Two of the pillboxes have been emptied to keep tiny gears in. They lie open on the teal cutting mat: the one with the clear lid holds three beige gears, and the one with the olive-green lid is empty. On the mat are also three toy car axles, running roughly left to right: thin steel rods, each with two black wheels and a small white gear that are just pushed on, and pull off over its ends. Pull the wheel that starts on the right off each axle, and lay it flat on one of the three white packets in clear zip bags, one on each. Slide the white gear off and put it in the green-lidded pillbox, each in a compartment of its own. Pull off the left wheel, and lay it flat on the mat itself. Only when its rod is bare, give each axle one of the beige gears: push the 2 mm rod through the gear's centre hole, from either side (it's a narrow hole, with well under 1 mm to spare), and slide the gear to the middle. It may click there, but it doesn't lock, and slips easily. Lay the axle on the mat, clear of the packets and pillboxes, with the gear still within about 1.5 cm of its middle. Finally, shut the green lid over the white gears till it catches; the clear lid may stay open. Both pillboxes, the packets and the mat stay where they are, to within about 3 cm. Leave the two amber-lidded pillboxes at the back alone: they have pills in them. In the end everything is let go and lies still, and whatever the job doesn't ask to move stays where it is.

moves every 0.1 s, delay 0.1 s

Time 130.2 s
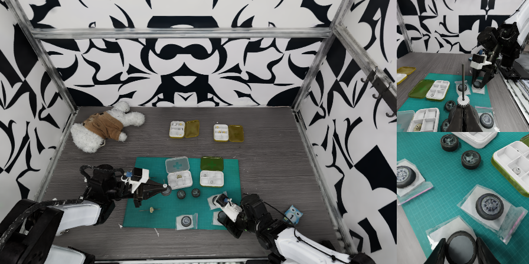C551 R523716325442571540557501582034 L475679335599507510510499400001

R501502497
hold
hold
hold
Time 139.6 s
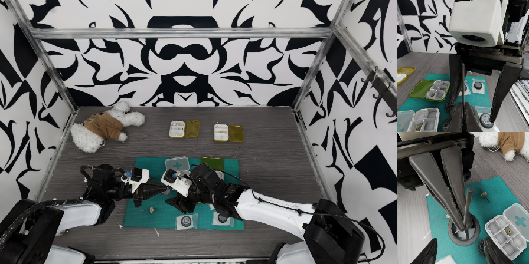C551 R477686333423559525531501595054 L475679335599507510510499400001

R490492508500504501500
R494488507501504502500
R495489506501503502500
R495490505501503502500
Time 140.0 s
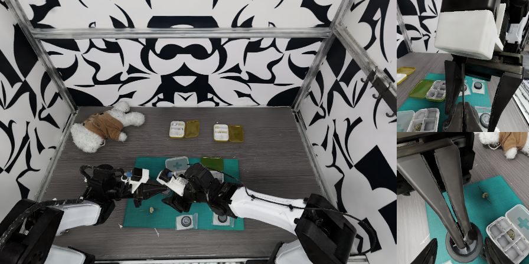C551 R475687334424560525532501595054 L475679335599507510510499400001

R495490505501503502500
R496492504501503501500
R497496502
hold
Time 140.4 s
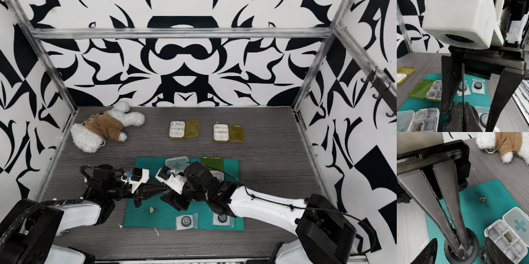C551 R473684335424558528534501594054 L475679335599507510510499400001

hold
R501502500
hold
hold
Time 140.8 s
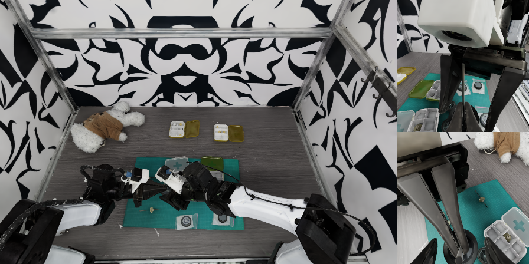C551 R473684335424558529536501593054 L475679335599507510510499400001

hold
R500501499500499500477
R500500500500499500477
R500500500500499500487
R500500500500500500494
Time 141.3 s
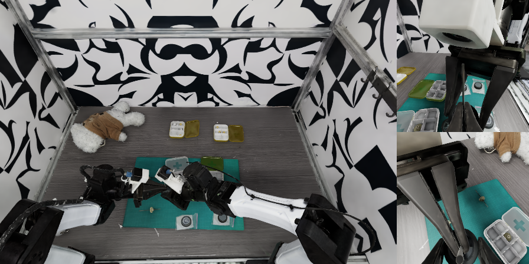C551 R473684335424559528536501593038 L475679335599507510510499400001

R500501500500500500494
R501500501500500500494
R500504500500500500504
R500508500
R499512499
R500515500
R511517497
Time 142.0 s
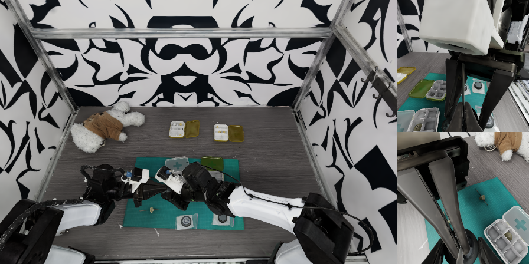C551 R473686335425560528536501593038 L475679335599507510510499401001

R522517493501501501500
R527518491500507501500
R529520490498514499500
R523519496497522498500
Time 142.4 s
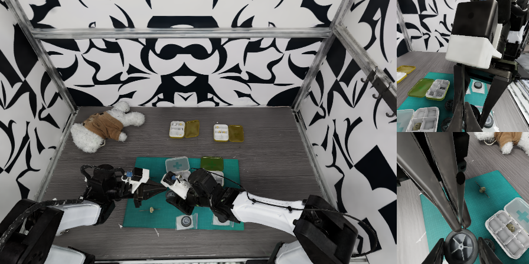C551 R478691333425560530538501592038 L475679335599508510510498401001

R518517501496528498500
R515512507496531499500
R517513510496534499500
R520517511495535498500
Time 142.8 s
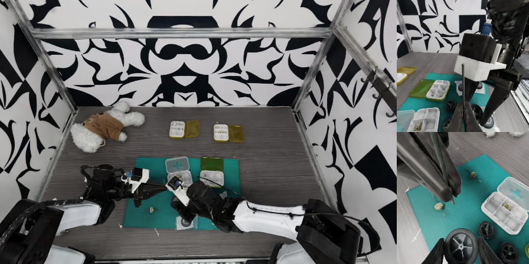C551 R482696332436563543557502582038 L475679335599507510510499401001

R521521510495536497500
R521520510495536497500
R519515511496536498500
R519513511497536498500
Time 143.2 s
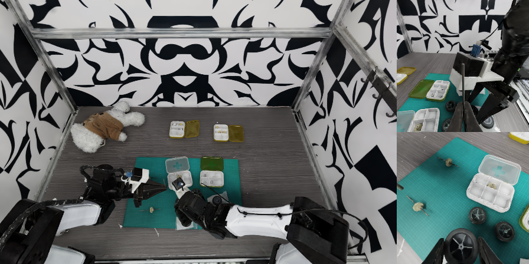C551 R486703333454569556579503561037 L475679335599507510510499401001

R520514510497536497500
R522519508497536496500
R524522507497536496500
R523524505498529496500
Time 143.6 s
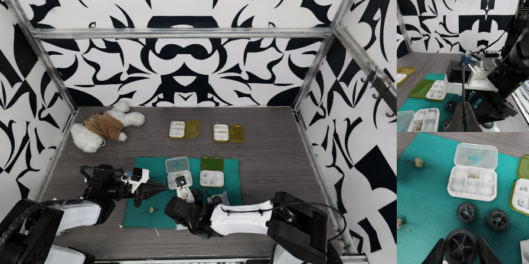C551 R487707335475572564594503534037 L475679335599507510510499400001

R522524503499522497500
R518521502501514497500
R513518502502509498500
R510511502503505498500
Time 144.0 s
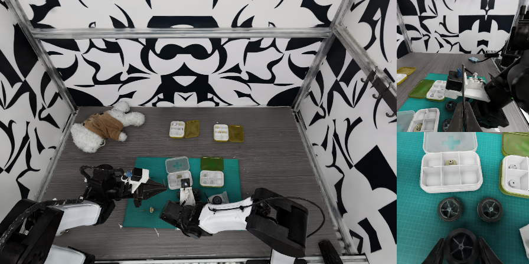C551 R491715336490575565599501515038 L475679335599507510510499400001

R508505501503503499500
R508502501503503499500
R509502501503503498500
R510503500503502497500
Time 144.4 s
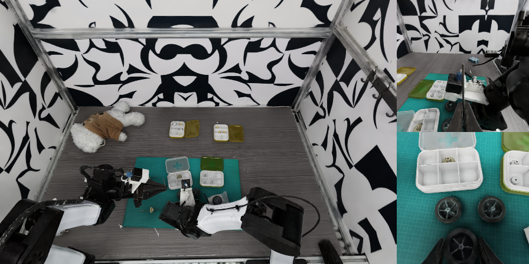C551 R490716337490575565599502513038 L475679335599507510510499400001

R510503500503502497500
R509503499502502497500
R507502500
R504501500
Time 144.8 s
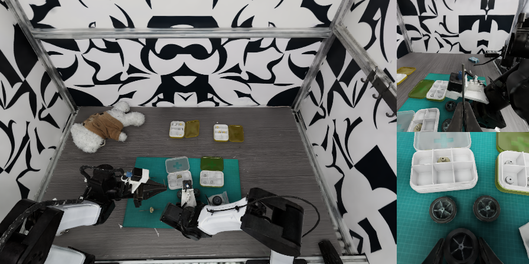C551 R492717337492574567599500512038 L475679335599507510510499400001

R503502499
R503502499
R502502499
R502502499
